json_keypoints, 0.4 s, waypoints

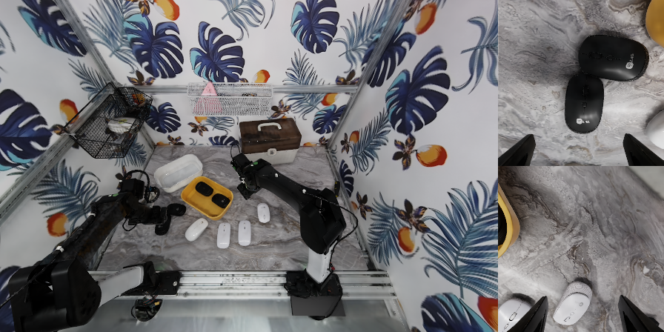R 349 -76 129, 34 -2 -94, 57 -79 22, 68. L 222 342 92, 18 3 -98, 4 -100 -2, 88. Camera -56 -62 796, 63 0 -78, 0 -100 0
{"right": {"points": [309.1, -73.2, 241.6, 324.3, -41.1, 118.9, 374.6, -110.3, 138.4]}, "left": {"points": [200.3, 338.3, 209.9, 224.2, 288.3, 90.6, 220.2, 395.7, 93.2]}}

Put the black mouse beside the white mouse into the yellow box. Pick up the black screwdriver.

{"right": {"points": [314.3, -204.6, 245.4, 345.6, -168.0, 127.9, 369.3, -246.7, 139.0]}, "left": {"points": [201.8, 338.5, 194.4, 224.1, 286.5, 75.6, 218.0, 394.5, 76.5]}}
